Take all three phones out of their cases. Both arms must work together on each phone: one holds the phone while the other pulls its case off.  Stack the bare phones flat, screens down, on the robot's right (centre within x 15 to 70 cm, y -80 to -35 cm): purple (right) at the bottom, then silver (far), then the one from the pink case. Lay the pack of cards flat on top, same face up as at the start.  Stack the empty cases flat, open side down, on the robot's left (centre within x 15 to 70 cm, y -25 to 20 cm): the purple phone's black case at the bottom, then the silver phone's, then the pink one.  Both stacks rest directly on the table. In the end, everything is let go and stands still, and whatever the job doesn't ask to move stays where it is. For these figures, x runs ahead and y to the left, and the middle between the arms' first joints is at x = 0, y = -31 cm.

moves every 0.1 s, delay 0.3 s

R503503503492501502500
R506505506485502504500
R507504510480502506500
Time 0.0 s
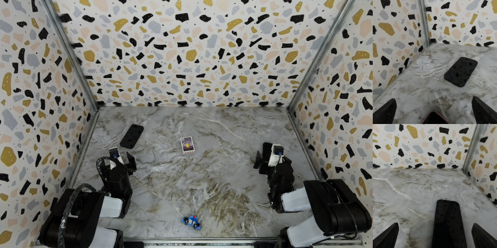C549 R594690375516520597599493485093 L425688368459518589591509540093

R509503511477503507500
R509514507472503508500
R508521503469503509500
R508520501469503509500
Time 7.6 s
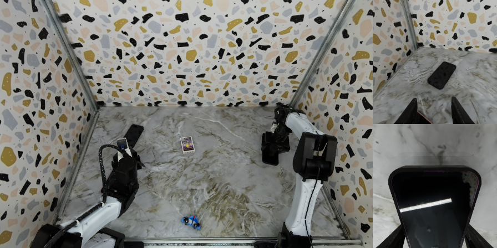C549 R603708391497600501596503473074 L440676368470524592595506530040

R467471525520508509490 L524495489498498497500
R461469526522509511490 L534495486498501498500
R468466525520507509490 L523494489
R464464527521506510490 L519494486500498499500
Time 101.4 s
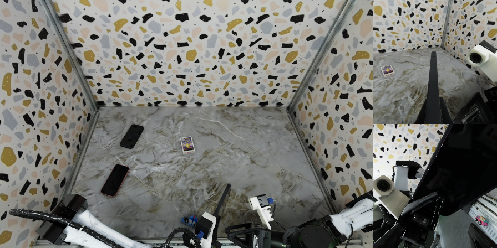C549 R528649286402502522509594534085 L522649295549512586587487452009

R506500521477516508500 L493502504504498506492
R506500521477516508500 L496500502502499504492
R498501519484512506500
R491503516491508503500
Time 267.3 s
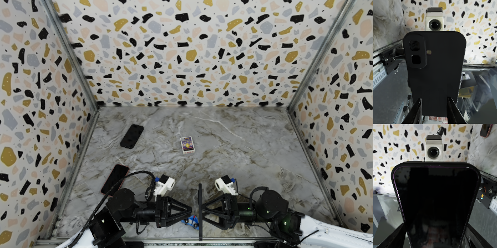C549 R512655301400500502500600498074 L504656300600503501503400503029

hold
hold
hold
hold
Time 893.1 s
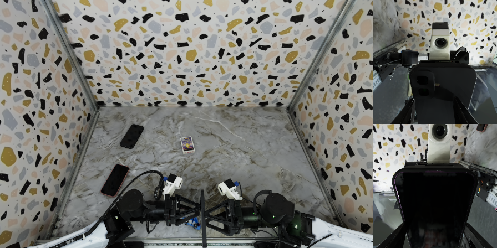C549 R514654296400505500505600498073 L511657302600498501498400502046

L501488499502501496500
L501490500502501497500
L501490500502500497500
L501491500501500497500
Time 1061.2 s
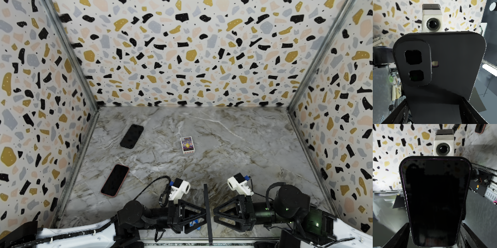C549 R520645295401511500511599500064 L516648295598478499478402500060

R500498500
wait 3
R500499500500500501509
R500499500500500501509
R500500500500500500506
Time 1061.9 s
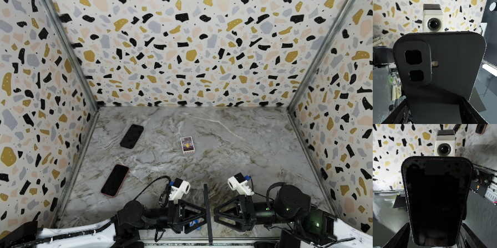C549 R520644295401511500511599501064 L516648295598478499478402500060

hold
hold
hold
hold
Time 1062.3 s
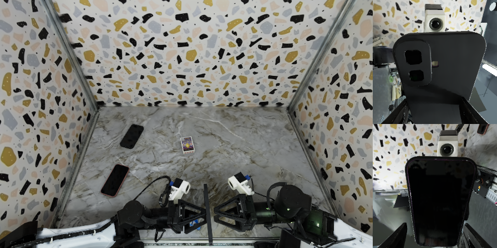C549 R520644295400510500510600501072 L516648295598478499478402500060

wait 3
R500502500498500500500
R500503500497499499500
R500504500496498499500
R500504499495497499500
R500504500496498499500
R500504499497498500500
R499504498498498500500
R499504498
R499504499
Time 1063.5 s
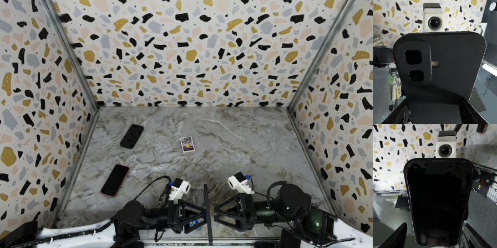C549 R520644296400510499510599499072 L516648295598478499478402500060

R500505500
R500506501
R499505501
R499503500
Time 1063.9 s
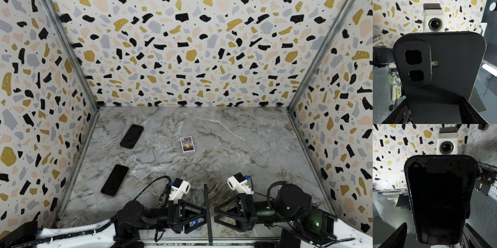C549 R520643295400509498509600498072 L516648295598478499478402500060

hold
hold
hold
R500501500500500500489
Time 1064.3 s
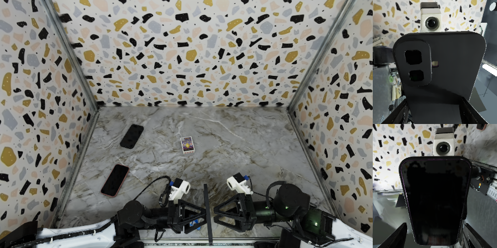C549 R520645295401510498510599498072 L516648295598478499478402500060

R500501500500500500489
R500500500500500500493
hold
hold
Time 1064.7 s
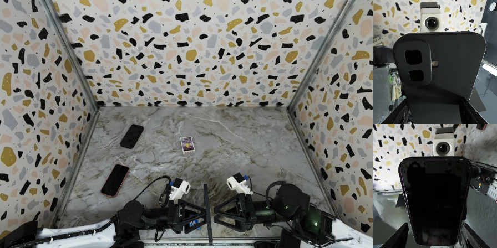C549 R520645295401510498510599497065 L516648295598478499478402500060

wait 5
R501500500500500500510
R501499500500500500510
R500499500500500500506
hold
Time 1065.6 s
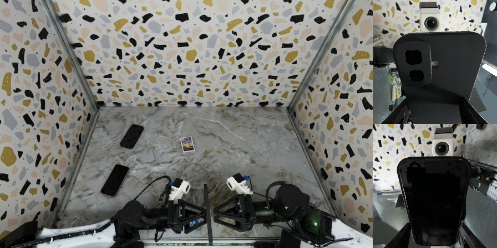C549 R520645295401510498510599497064 L516648295598478499478402500060

hold
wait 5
R500500499500500500490
R500500499500500500490
R501500500500500500494
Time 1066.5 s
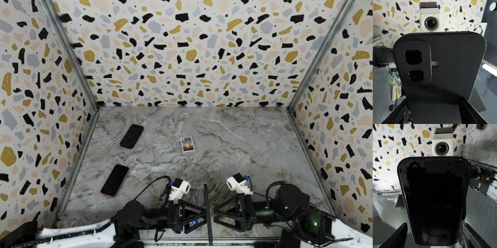C549 R520645295401510498510599497071 L516648295598478499478402500060

hold
hold
hold
hold
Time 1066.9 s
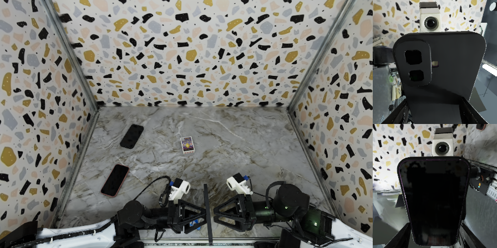C549 R520645295401510498510599497062 L516648295598478499478402500060

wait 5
R500501500500500499509
R500500500500500499509
R500500500500500500506
hold
hold
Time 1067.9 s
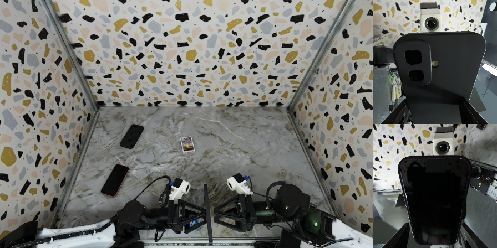C549 R520645295401510497510599497067 L516648295598478499478402500060

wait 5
R499499500
R498499500
R497499500
R496499500
R495499501
R495498501
R495498501
R496497500
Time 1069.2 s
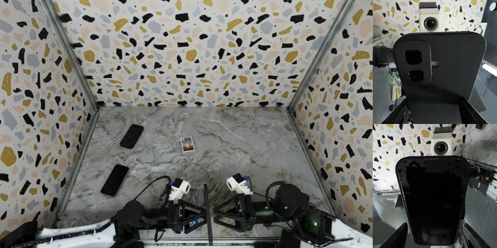C549 R520645295401510497511599497070 L516648295598478499478402500060

R497497501
R497497501
R498497501
R498497501
